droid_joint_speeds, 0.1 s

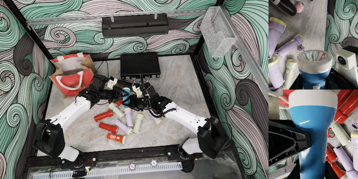R joints 38 82 53 -9 -31 63, 256 12 185, 22 82 -53, -2 -53 -85, 38. L joints -28 91 65 -19 41 -52, 309 13 188, 15 -83 -53, 2 -53 85, 35. Camera -111 -27 979, 50 -2 -87, -7 -100 -2

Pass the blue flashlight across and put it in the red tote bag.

[-0.01, 0.00, 0.01, -0.05, 0.08, 0.03, 1.00, 0.01, 0.02, 0.01, -0.04, -0.06, -0.07, 1.00]
